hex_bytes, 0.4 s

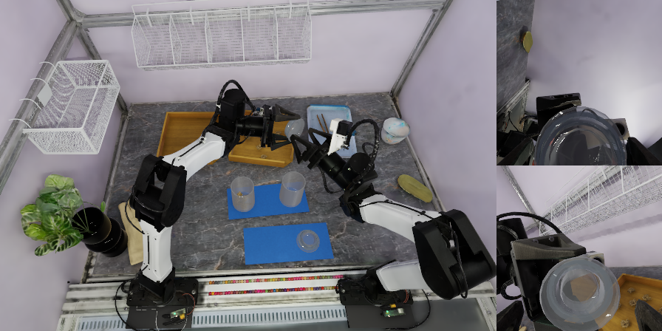R 141 631 494, -63 -13 77, 65 45 61, 91. L 113 634 521, 100 9 -3, 10 -94 32, 71. Camera 888, -2 85 53, 100 2 0

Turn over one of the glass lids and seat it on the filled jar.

7D580987E7FA8058010138097FA8048017F67FE547
